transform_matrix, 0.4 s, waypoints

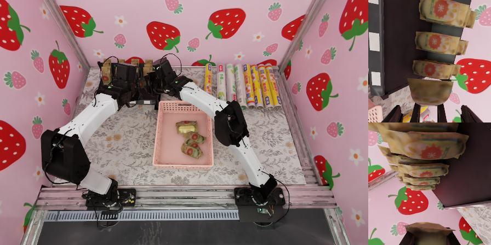R 473 180 186, 52 70 -50, -61 -11 -79, 31. L 429 217 218, 77 6 -63, 62 13 77, 63. Camera -167 -3 889, 51 1 -86, -1 -100 -1
right matrix: 0.602 -0.609 0.517 0.473 -0.709 -0.110 0.696 0.180 -0.367 -0.786 -0.498 0.186; gripper: 0.031
left matrix: -0.124 0.624 0.772 0.429 0.990 0.128 0.055 0.217 -0.064 0.771 -0.634 0.218; gripper: 0.063

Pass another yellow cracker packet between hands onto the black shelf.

right matrix: 0.602 -0.609 0.516 0.473 -0.710 -0.111 0.696 0.180 -0.367 -0.785 -0.499 0.186; gripper: 0.029
left matrix: -0.121 0.606 0.786 0.448 0.991 0.113 0.065 0.221 -0.049 0.787 -0.615 0.206; gripper: 0.058
